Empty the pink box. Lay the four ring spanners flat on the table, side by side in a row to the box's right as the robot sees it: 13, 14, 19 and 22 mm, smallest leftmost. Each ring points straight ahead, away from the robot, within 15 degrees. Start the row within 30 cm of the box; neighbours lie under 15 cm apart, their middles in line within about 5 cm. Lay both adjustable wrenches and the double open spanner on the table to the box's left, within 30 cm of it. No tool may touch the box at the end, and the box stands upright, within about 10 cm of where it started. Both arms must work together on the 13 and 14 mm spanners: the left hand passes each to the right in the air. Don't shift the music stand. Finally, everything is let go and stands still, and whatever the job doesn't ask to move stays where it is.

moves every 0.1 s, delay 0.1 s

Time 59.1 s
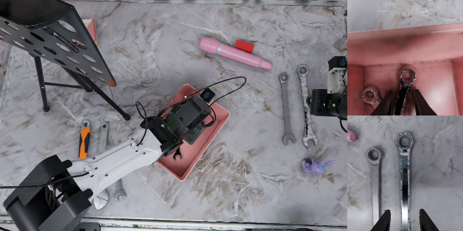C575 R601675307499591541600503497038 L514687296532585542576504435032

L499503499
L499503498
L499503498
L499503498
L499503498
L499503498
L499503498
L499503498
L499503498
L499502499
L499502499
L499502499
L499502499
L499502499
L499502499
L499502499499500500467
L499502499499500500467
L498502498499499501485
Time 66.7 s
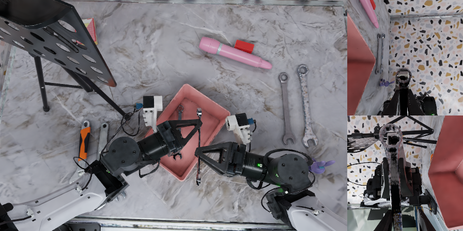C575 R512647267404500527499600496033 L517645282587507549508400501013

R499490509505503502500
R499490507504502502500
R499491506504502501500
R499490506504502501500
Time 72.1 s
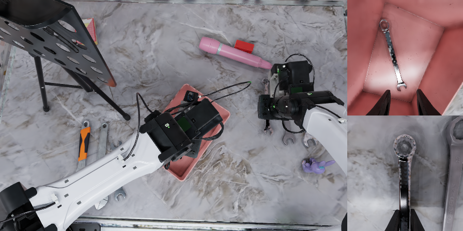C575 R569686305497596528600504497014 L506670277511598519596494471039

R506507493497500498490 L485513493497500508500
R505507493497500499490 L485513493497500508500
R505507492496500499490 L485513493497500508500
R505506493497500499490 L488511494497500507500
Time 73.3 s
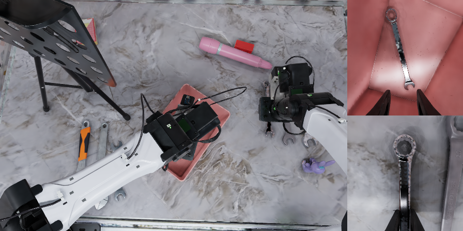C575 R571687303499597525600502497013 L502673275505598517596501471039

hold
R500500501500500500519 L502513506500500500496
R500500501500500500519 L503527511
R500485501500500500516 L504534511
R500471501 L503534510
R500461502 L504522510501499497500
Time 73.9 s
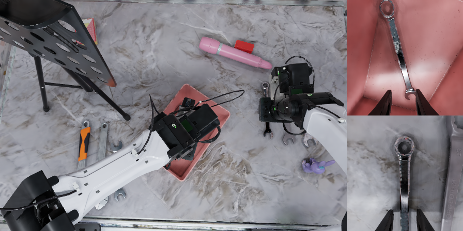C575 R571686302499597523600502497031 L501683276501599514595503470035

R500455502 L506514510502499496500
R500465499 L507509510502499496500
R500478497 L505508508502499496500
R500489496 L503507506501499497500
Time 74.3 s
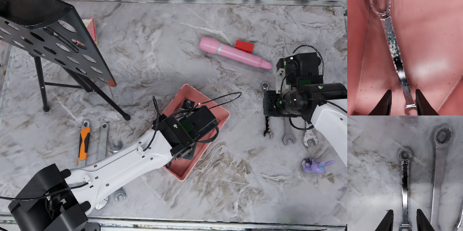C575 R571677303499597525600502497031 L502687277502599515595502470035

R500492498 L502506505
R500491501 L502504505
R500491502 L502504505
R500491503 L502504505
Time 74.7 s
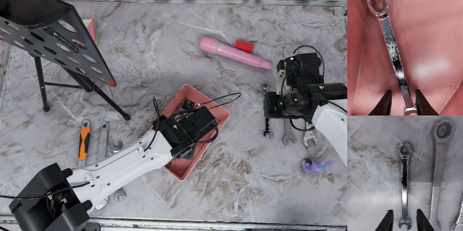C575 R571677302499597523600502497031 L502687277502599515595502470035

R499491504 L502504505
R499493503 L502504505
R500497502 L501504505
L502504505
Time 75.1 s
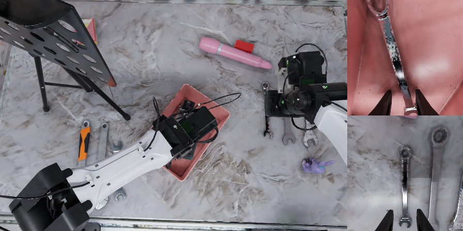C575 R571675303499597525600502497031 L502687277502599515595502470035

L502504505
L502504505
L502504505500499498464
L502504505500499498464
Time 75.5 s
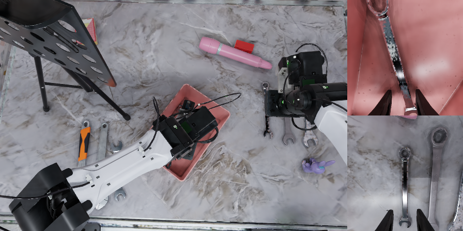C575 R571675303499597525600502497031 L503687277503599516595502470015

L500504504500498499485
L499504503500498499488
L499504502500499500488
L499504502500499500488
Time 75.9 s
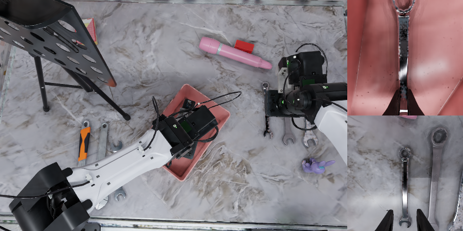C575 R571675303499597525600502497031 L503687277504599515595501470012

L499504502
L499503502
L501491497
L503479493
L503456492
L504434493
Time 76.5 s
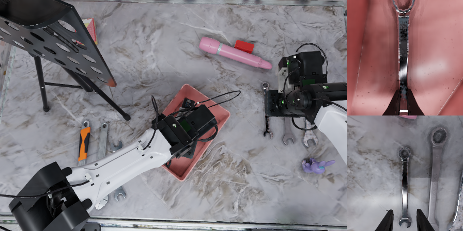C575 R571675303499597525600502497031 L502686277503599514596501471012

R486490492504501511500 L508422493502498490490
R472480485508503521500 L508420487502497480490
R455467475514505534500 L506432479500495466490
R443457472518507542500 L509443476499493454490
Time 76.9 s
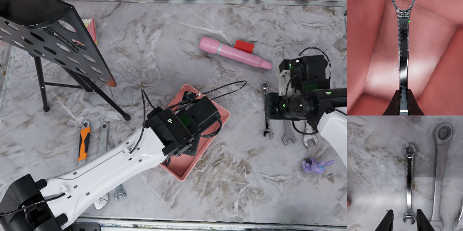C575 R566671299488594531599514496031 L504669275515598515596489473012

R435454472520507548505 L512454480498491446490
R431455474519507551505 L524454486500491440490
R430458473517505553505 L534447492502492435490
R432458474515504554500 L537439496504493432490
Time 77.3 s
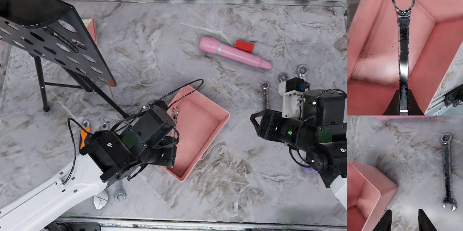C575 R549659288455573552584555496036 L499667268552584514585448491012

R439459477508501555500 L534434499502500434490
R445459480502497556500 L531429501500507436490
R451461481499493556500 L527426504500516441490
R453463477498490555500 L522426502500523446490
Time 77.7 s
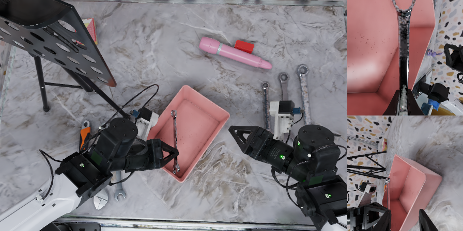C575 R534654281428541556547588496037 L503662268586549513549413504012

R458463477500490549500 L517434497502525455490
R464461480502490543500 L511441492503525462490
R470460487505493532500 L508447487507520472490
R475461491508495523500 L506454487509515481490
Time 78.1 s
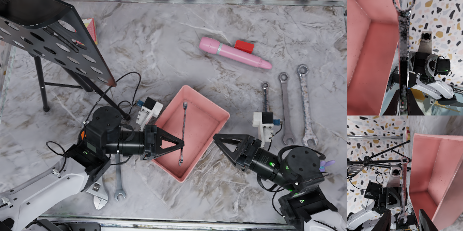C575 R523653275414514550511599491037 L506654271598518498518402510012

R484465494509497515500 L504460487511511487490
R492475496507499510500 L503468490510508491490
R498485497504500506500 L503472492509506493490
R498490497503500504500 L502475493508505493490
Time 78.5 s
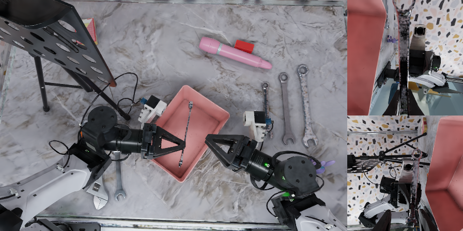C575 R519646275412502548501600497037 L507650269599511492512401507012

R498493496502500503500 L502477495508504494490
R498494496503499503500 L502481496507503495490
R499495496502499502500 L502487498505502497490
R500498497 L502493500
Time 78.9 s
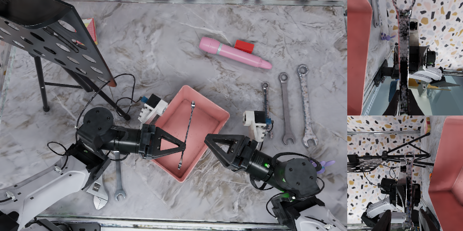C575 R518644275412500548499600499037 L507645268599506489507400501012

R500500498 L502497502
R500501498 L501499502
hold
hold
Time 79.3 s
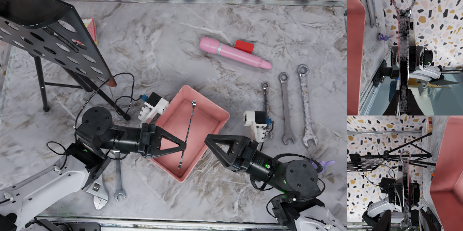C575 R518644274412499548499600499037 L507644268599506489506400500012

hold
hold
hold
hold
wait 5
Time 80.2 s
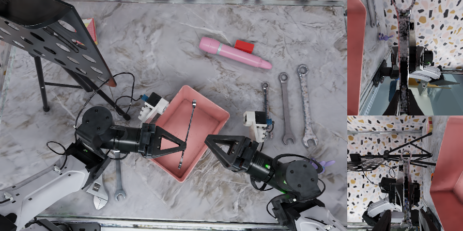C575 R518644274412499548498600499037 L507644268599506489506400500012

hold
R490501510500502500500
R479501520501503499500
R474500524501504500495
R477493526504506501495
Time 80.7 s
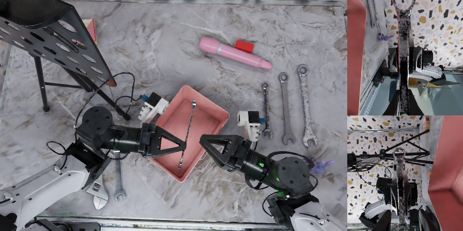C575 R513647276411503546501600495036 L507645268599506489506400500012

R484489520506506502500
R488489516506505502500
R494490513505504501500
R497492511504503501500
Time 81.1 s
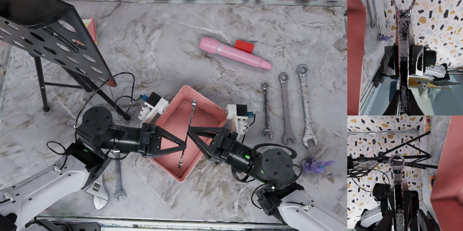C575 R508646280412502548500600496033 L507645268599506490506400500012

R499493509504503501500
R499494508503503501500
R499494508503502501500
R499494507503502501500
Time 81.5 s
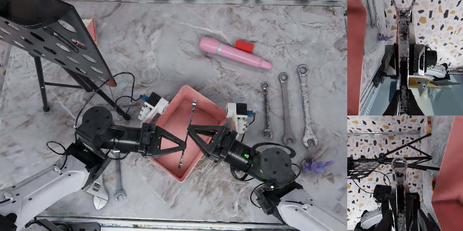C575 R508646280413501549500600497033 L507645268599506490506400500012

R499495506503502501500
R500496504503501500500
R500498502
hold
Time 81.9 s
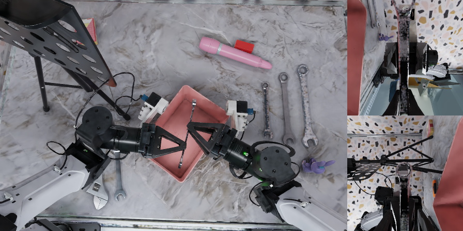C575 R508644282414499550499600500033 L507645268599506490506400500012

hold
hold
hold
R500501500499500500467
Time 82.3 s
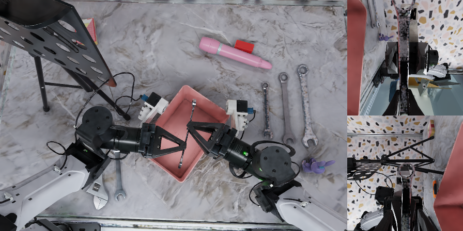C575 R508644282414499550499600501033 L507645268599506490506400500012

R500501500499500500467
R500500500499500500487
R500500499500500500489
R500500500500500500489
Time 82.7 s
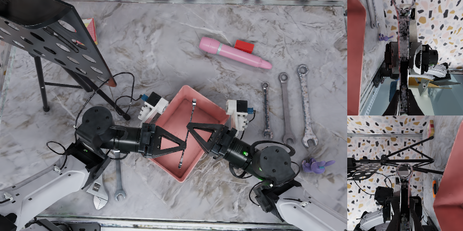C575 R508644282414500550500600500012 L507644268599506490506400499012

R500500499500500500489
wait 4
L500501500499500501523
L500501500499500501523
L500501500499500500518
hold
hold
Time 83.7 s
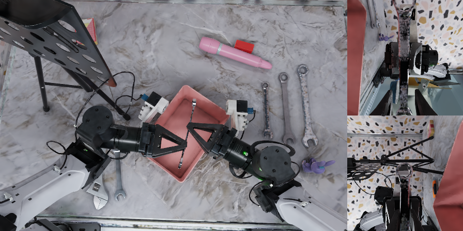C575 R508644282414500550500600500012 L507644268599506490506400500033

hold
R519500503501500497490 L487501495
R537500506502501493490 L475501492
R552501525505501482490 L468501488
R555506540507500471490 L467501487
R552520548508498461490 L479503487
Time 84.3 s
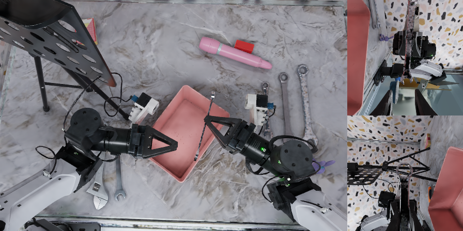C575 R523641290418506557512599507012 L500643268600505492505400499033

R552533546507497456490 L488506489498503501500
R545551531497494451490 L495507491498503502500
R540562519488493449490 L496507493498503502500
R533562507481492448490 L496506493
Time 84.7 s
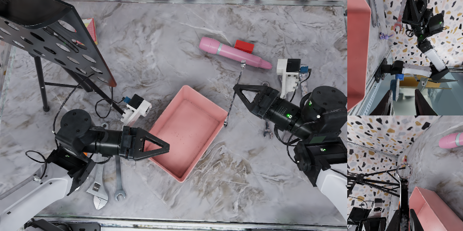C575 R540646308430537561554584511012 L498643267599506491506400499033

R533562499476493447490 L496504494
R534566492472494446490 L497503496
R534568487470495445490 L498502497
R535568482469496445490 L499503498
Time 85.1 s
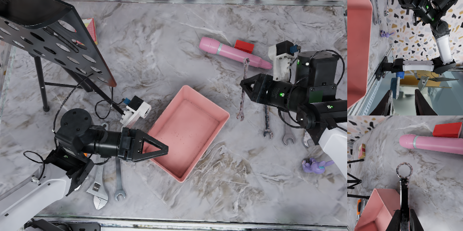C575 R547660313456577546587549502012 L497644265599506489506400500033

R537565481470498446490 L499502499
R536557484477499459490
R535549487484500472490
R529538489490501484490
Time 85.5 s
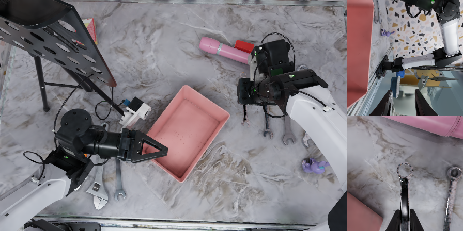C575 R551677311488596527599513499012 L496644265599507489507400500033

R520530492494502492490
R514526493495502496490
R510524493495502497490
R508518495496502498490
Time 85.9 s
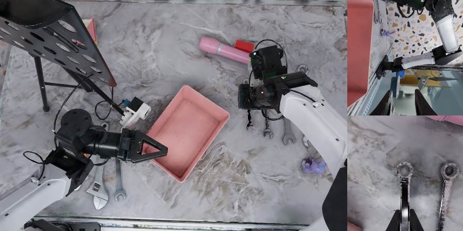C575 R556684310497597523600504499012 L496644265599507489507400500033

R507515494496502498490
R507512493495502499490
R507512492495502499490
R507512491495502499490
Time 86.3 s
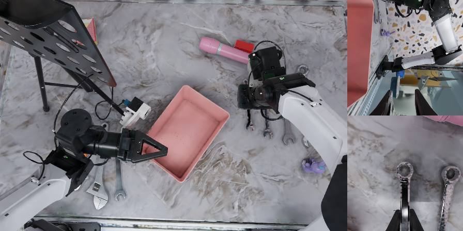C575 R556684311497597524600503499012 L496644265599507489507400500033

R507512491495502499490
R506510492495502499490
R504507494496501499490
R502503495497501499490
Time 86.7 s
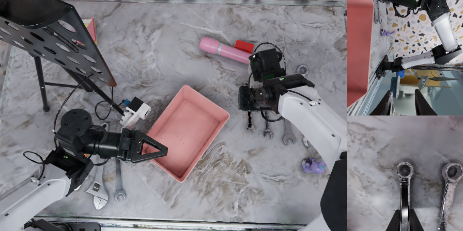C575 R557687310498597522600503498012 L496644265599507489507400500033

R502503495
R502503496
R502502497
R502502497
R502502497
R502502497
R502502497
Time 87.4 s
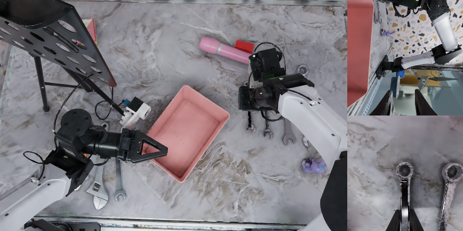C575 R557687310498598522600503498012 L496644265599507489507400500033

R502502497
R501502497
R501502497
R502502497
R501502497
R501502497
R501502497
R501502497
R501502497
R501502497499500500519
R501501497499500500519
